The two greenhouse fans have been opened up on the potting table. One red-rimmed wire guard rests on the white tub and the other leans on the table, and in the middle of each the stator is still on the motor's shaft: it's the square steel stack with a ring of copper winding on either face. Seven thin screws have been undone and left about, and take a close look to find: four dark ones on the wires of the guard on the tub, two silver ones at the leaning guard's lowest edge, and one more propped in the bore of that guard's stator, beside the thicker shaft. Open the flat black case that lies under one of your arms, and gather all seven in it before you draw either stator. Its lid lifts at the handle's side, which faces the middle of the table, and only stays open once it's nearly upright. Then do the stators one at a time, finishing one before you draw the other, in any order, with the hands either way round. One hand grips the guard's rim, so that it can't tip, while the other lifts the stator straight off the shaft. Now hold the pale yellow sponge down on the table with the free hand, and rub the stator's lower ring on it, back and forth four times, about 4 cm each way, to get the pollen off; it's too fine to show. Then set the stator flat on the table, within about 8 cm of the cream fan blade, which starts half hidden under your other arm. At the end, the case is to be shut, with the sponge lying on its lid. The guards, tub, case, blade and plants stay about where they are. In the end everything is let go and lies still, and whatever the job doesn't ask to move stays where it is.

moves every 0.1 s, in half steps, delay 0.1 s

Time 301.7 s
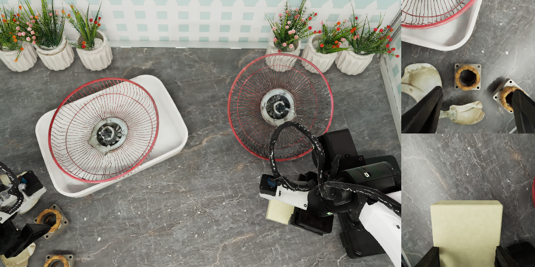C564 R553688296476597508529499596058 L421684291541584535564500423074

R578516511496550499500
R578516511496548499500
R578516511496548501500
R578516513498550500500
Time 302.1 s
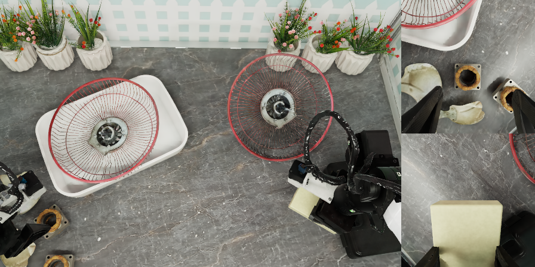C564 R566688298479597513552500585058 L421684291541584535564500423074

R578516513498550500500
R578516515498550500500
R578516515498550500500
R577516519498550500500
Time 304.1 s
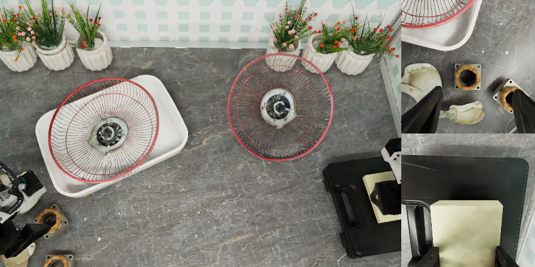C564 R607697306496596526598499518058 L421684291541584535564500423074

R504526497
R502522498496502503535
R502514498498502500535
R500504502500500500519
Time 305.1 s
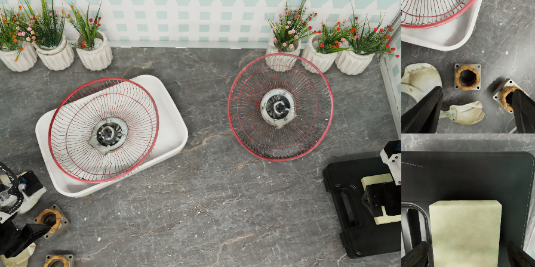C564 R607700306495597525599501517091 L421684291541584535564500423074

R500420502
R500406500
R496404493
R493414487
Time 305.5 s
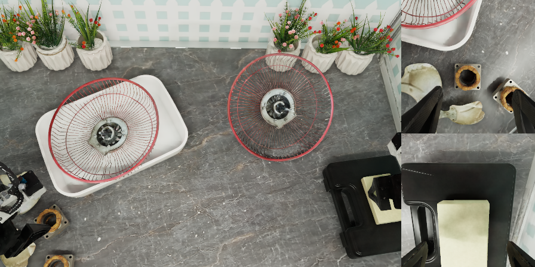C564 R608691308495597525599500517091 L421684291541584535564500423074

R493424483
R493448483
R493466483
R493478487
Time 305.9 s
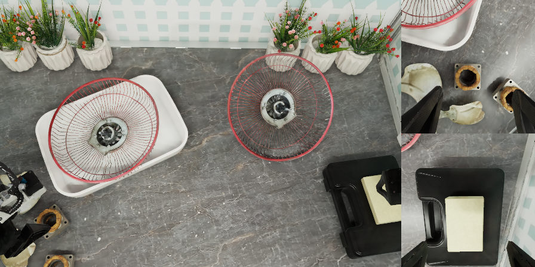C564 R608683308495597525599501517091 L421684291541584535564500423074

R496478491
R499478494
R499476496
R500478498
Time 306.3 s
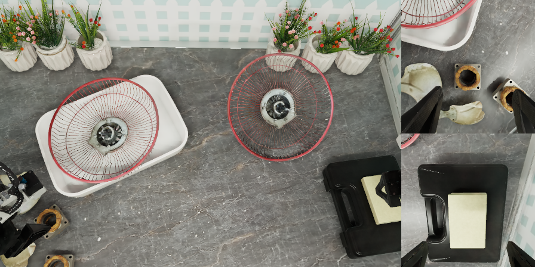C564 R607683306494597523599502517091 L421684291541584535564500423074

R502484500
R502494500
hold
hold
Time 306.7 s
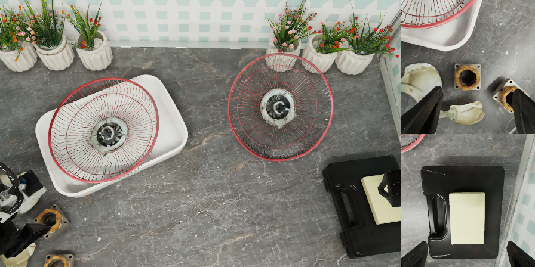C564 R607680306495597525599501517091 L421684291541584535564500423074

hold
hold
hold
hold
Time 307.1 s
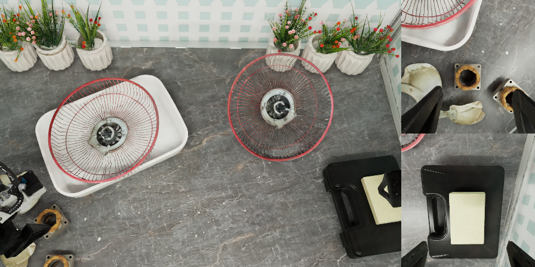C564 R607680306495597525599501517091 L421684291541584535564500423074

hold
hold
hold
hold
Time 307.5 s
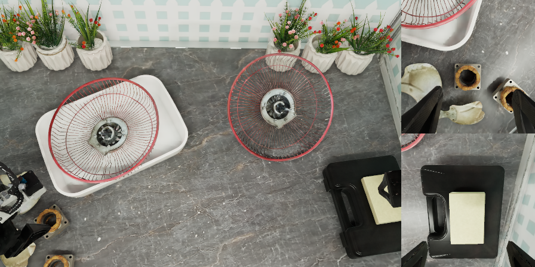C564 R607680306495597525599501517091 L421684291541584535564500423074

hold
hold
hold
hold
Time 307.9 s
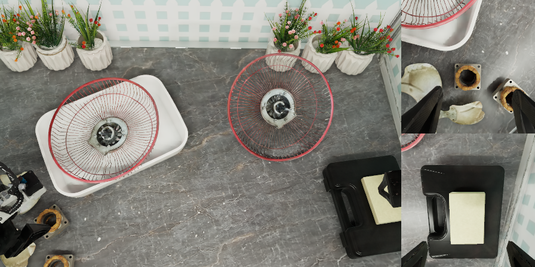C564 R607680306495597525599501517091 L421684291541584535564500423074

done
